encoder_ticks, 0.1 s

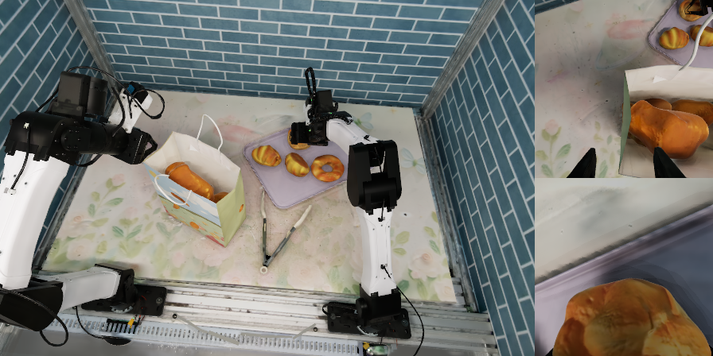R joints 15 136 107 -29 -10 8, 551 -127 31, 44 30 -84, 21 -95 -23, 77. L joints -7 68 87 -72 9 11, 269 243 315, 57 -23 -79, -37 -93 0, 44. Camera -154 -47 884, 53 2 -85, 8 -100 2
2220,3599,3267,1718,1934,2144,77,1966,2818,3039,1230,2150,2171,44

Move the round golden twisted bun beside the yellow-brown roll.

2220,3599,3267,1718,1934,2144,72,1966,2818,3039,1230,2150,2171,45
